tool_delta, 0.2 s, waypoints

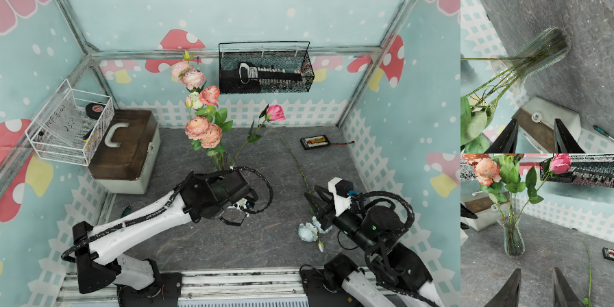R 241 577 308, -55 18 82, 83 1 56, 33. L -40 629 356, -3 72 69, -35 64 -68, 35. Camera 889, 1 79 62, 100 -1 0

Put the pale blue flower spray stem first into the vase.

R500500500500500500501 L509518488504527464501
